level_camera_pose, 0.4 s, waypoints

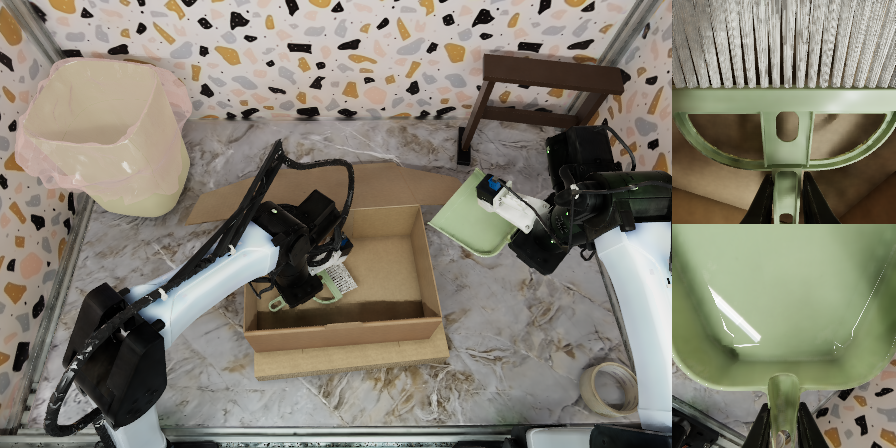R 292 611 301, 0 97 26, 67 -19 72, 18. L -75 765 285, 2 100 2, 54 1 -84, 18. Camera 850, 0 87 48, 100 0 0
R573653325500597526567481572018 L481691321502600502554501416018

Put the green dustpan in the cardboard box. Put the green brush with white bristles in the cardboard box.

R573653325500597525567481572000 L480695320499600499554499416000
